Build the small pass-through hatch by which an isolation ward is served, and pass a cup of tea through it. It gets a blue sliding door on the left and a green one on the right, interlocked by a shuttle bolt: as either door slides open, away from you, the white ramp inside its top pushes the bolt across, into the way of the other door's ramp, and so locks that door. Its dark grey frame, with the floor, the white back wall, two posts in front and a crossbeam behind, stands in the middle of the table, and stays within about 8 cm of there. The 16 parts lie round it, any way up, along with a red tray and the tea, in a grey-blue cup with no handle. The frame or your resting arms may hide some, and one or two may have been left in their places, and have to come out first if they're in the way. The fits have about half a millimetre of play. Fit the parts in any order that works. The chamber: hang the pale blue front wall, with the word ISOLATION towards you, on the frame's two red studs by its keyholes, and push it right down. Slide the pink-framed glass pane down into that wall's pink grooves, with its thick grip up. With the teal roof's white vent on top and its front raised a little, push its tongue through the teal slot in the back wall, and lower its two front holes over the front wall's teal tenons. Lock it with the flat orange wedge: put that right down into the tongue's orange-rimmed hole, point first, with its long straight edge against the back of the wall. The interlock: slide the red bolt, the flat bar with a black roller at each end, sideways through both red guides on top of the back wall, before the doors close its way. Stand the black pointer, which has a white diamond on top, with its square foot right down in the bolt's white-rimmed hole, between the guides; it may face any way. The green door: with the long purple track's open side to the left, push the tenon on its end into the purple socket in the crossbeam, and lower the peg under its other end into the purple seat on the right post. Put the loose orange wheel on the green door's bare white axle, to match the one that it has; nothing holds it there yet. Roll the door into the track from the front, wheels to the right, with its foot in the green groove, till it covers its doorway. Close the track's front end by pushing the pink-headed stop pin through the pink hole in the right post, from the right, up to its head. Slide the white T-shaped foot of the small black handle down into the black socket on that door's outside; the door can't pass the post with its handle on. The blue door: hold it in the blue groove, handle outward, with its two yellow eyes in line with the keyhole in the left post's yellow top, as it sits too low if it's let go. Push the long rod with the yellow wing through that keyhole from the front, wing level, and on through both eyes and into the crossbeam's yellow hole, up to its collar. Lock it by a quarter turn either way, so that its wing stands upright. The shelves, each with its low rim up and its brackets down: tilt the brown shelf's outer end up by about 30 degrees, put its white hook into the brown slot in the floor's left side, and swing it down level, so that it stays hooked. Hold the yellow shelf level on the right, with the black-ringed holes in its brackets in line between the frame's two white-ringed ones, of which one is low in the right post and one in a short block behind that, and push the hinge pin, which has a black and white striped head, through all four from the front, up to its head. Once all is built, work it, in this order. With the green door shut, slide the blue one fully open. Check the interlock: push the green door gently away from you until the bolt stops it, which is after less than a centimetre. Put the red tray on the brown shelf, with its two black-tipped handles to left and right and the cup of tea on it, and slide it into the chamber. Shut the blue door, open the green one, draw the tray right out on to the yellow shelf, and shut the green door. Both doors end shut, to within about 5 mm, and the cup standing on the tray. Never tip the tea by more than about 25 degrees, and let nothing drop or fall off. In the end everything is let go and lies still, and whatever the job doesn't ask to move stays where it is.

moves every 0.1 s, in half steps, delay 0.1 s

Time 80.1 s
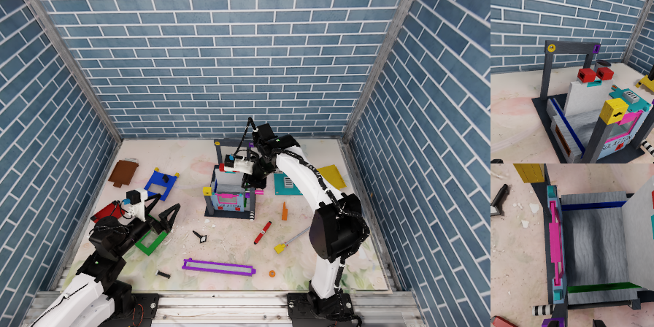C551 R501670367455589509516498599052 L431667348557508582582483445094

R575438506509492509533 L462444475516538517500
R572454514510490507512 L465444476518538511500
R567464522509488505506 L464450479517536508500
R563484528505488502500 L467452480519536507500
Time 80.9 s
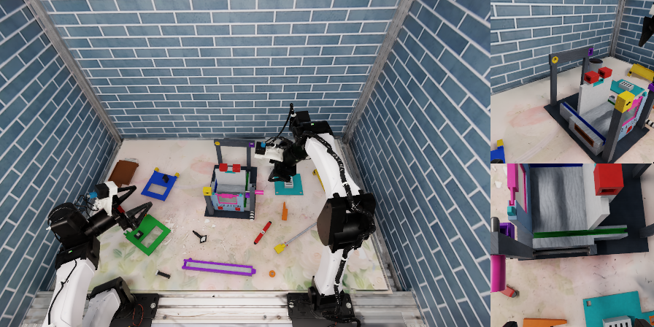C551 R521667378456589512513493599074 L417659346570504572572494431094

R539506524501492502500 L495462478515512504500
R538512520499490503500 L502470484511510504500
R538516520498490501500 L508476488508508503500
R548524533498490501500 L505478491505506502500
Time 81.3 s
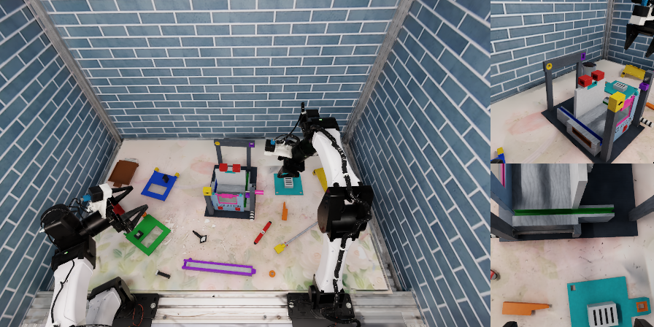C551 R531672385457590512511492599074 L416657344572502569569498428094

R538518520496492502500 L504478494505504502500
R540524515496492502500 L502478495
R539526513496492502500 L500484496
R548534524498492501500 L501492497
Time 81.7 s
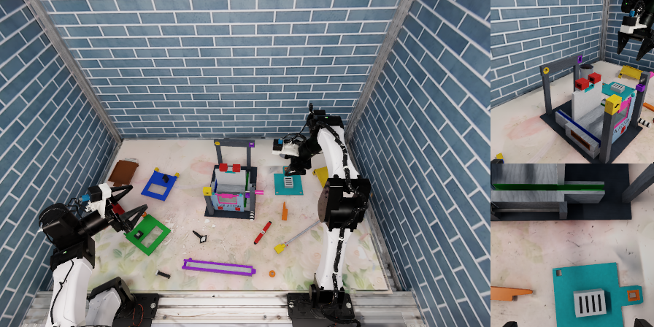C551 R537677390458590510509493599074 L417655344573501568568501427094

R555550525496492500500
R554556522494492501500
R549556517494492501500
R532534508496492500500
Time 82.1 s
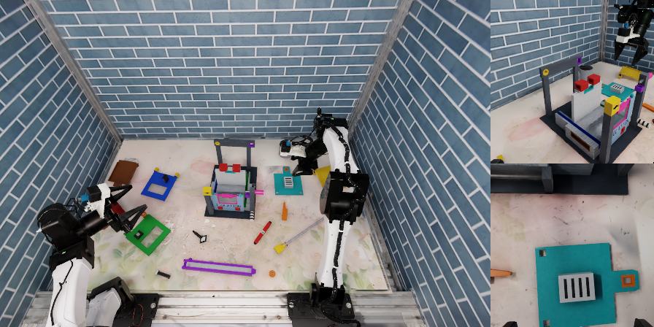C551 R546687396458590508508495600074 L417655344573501568568501427094

R523532503496492500500
R517530499496492502500
R518534501495494502500
R521536502495496502500
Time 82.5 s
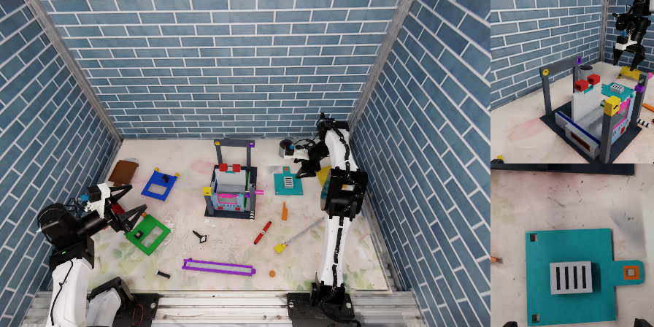C551 R550695397458591505505497600074 L417655344573501568568501427094

R519530503
R512516501
R504510500498496501500
R498512496
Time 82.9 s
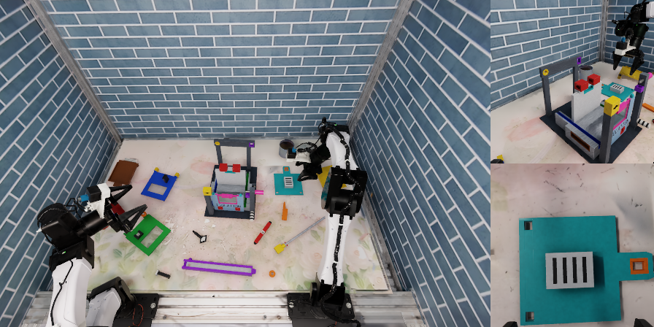C551 R552698398458591504505498600074 L417655344573501568568501427094

R498516495495496502500
R495516494495496502500
R494518492495496502500
R494516492495496502500
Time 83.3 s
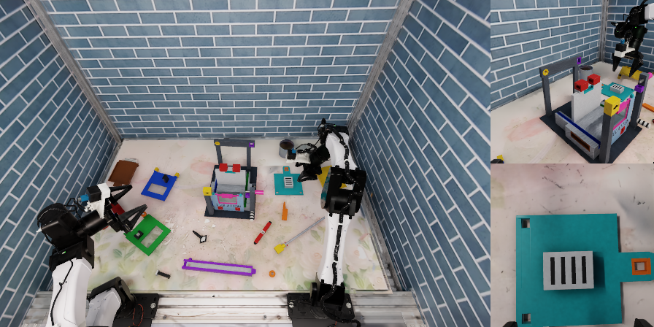C551 R552700398458591503504498600074 L417655344573501568568501427094

R493512490
R494510487495498502500
R494510487495498502500
R496508486495498502500
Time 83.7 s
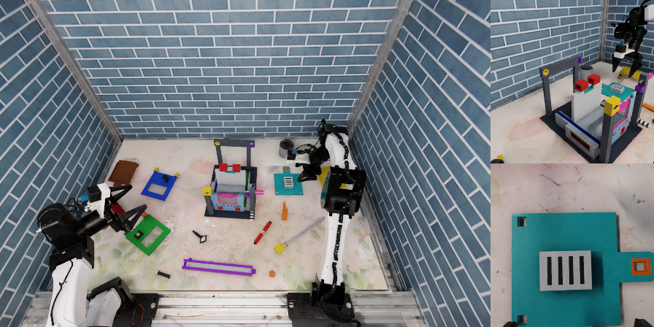C551 R552702398458591503504498600074 L417655344573501568568501427094

R495502489
R495500489
R496500491
R497498493
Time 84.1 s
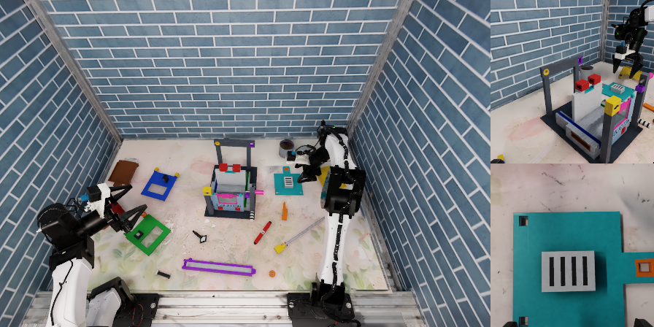C551 R552702398458591503503499600074 L417655344573501568568501427094

R497498493
R498500495
hold
hold
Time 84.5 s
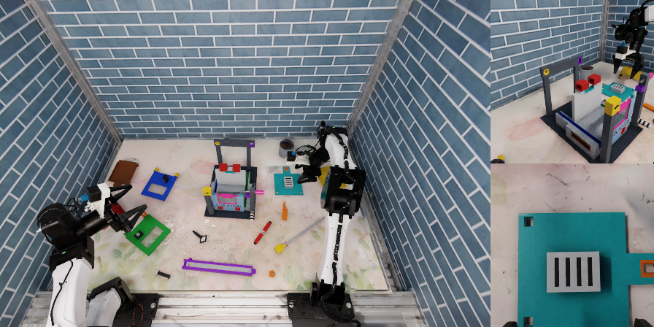C551 R552702397457591501503500600074 L417655344573501568568501427094

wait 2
R492512501
R485524500
R477540504
R472540511
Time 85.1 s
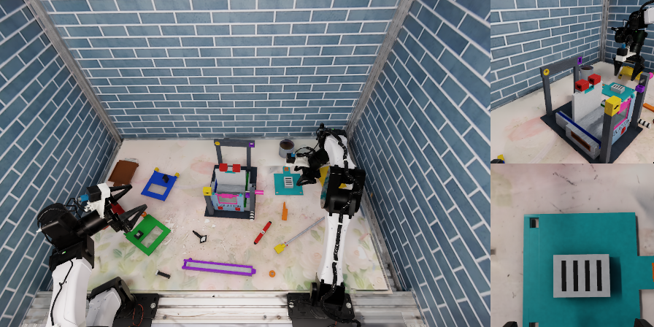C551 R550706395457590497502504600074 L417655344573501568568501427094

R473532519508502499500
R484514523510504498500
R489508525510506498500
R490508522508506499500
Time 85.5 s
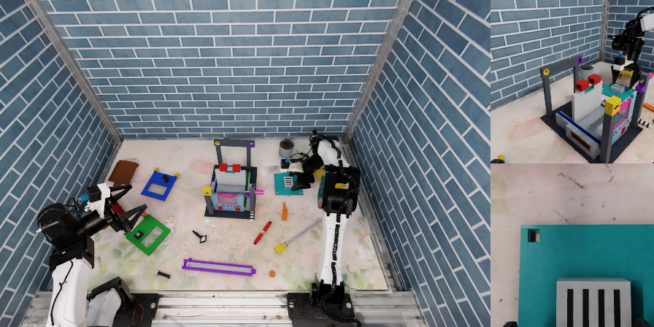C551 R547712395457590497502504600074 L417655344573501568568501427094

R490510518506504499500
R488510517506504499500
R489508514506502499500
R490512511506504499500
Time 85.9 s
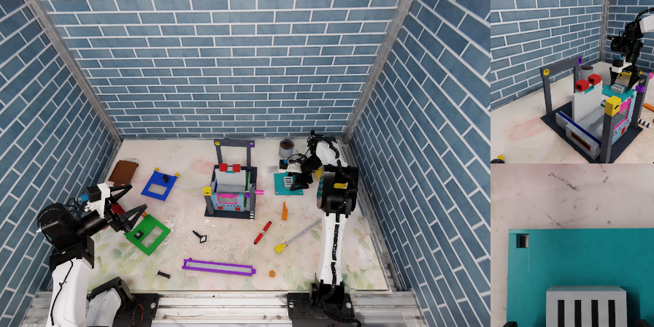C551 R545714396457590498502503600074 L417655344573501568568501427094

R491510513506504499500
R491508515506504499500
R493498519508502499500
R494498516506502499500
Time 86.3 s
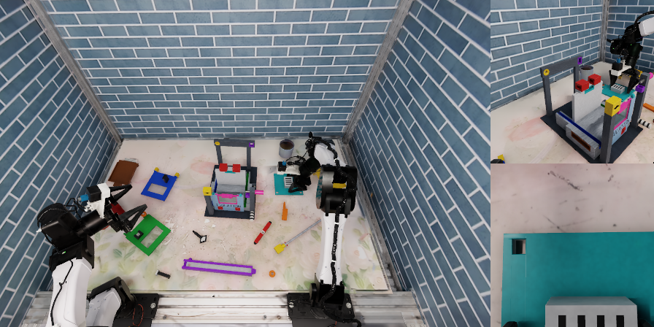C551 R544716396457590499502503600074 L417655344573501568568501427094

R497498512
R499498512
R499498512
R500498511
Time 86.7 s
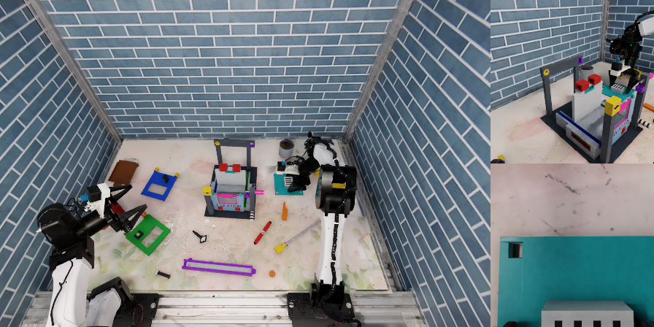C551 R544716396457590499502502600074 L417655344573501568568501427094

R500498509
R499498507
R499498503
hold
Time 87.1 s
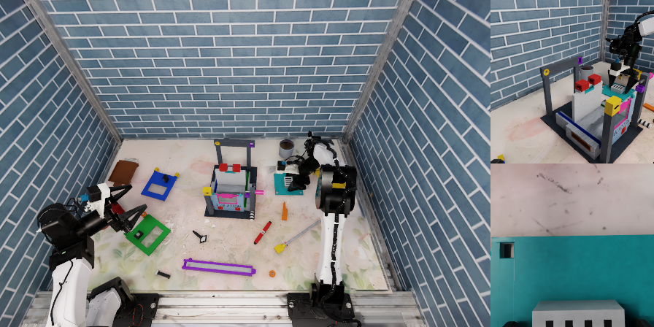C551 R544716397457590501503501600074 L417655344573501568568501427094

hold
hold
hold
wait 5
R500496500499500498460
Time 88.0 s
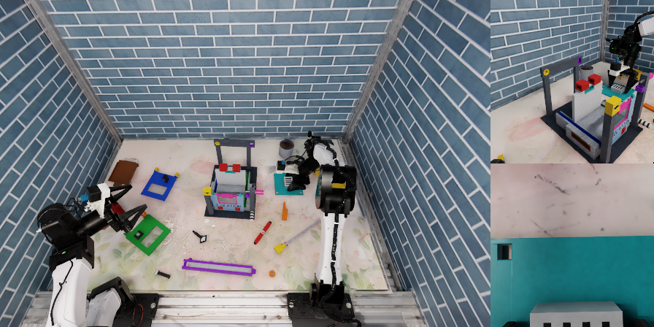C551 R544717397457590501503501600065 L417655344573501568568501427094

R500496500499500498460
R502498499499500498460
R502498499499500498460
R502498499499500498460
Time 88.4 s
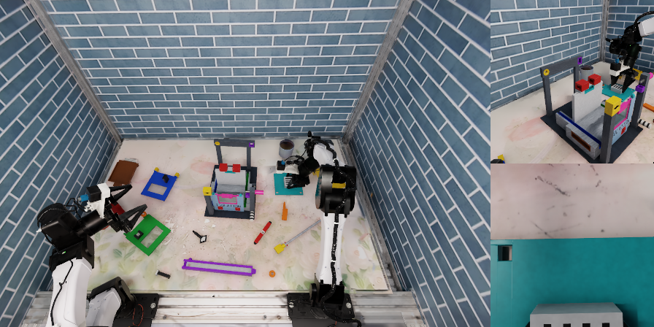C551 R543717397456590501503501600048 L417655344573501568568501427094

R502498499499500498460
hold
hold
hold
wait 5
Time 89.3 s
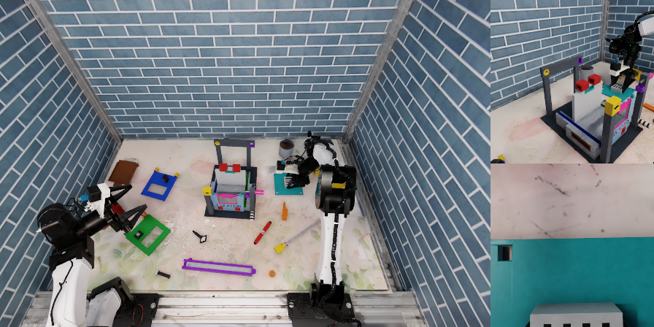C551 R543716397457590501503501600048 L417655344573501568568501427094

hold
hold
R503484501 L509510509496506495500
R503468501 L519520518492510493500
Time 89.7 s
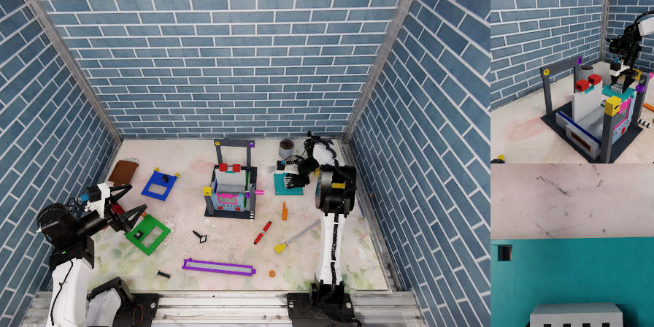C551 R543716397458591500503502600048 L417654344573501568568501427094

R499442503 L537540527486518489500
R496420506505500502490 L548558533481522487500
R492416506506500504490 L547562531481520487500
R480408500510500507490 L550560523483518488500
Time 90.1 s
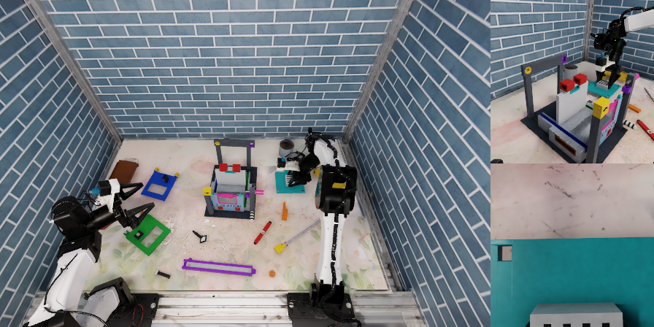C551 R544710397459591498503504600048 L424661349582502558557489419094

R470398496510502508490 L557556514486518489500
R463388495513502509490 L567554507487520491500
R469406503515502509490 L545538506492512493500
R465408500516502510490 L543538498490510493500
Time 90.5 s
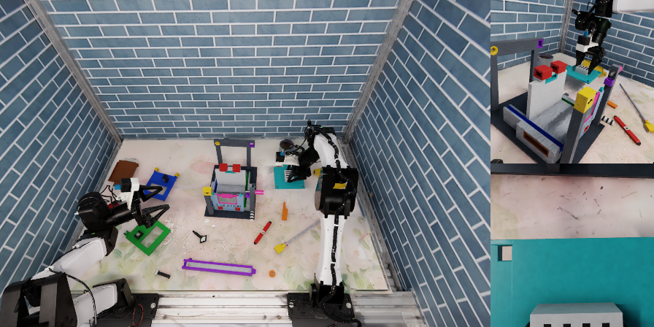C551 R541698395460591500503502600048 L434670352588503547546477414094

R463410495514502511490 L548540489490510493500
R455400492515504513490 L563552485485516491500
R460414498515502513490 L544544487488512492500
R459408497516502515490 L528532489491506495500
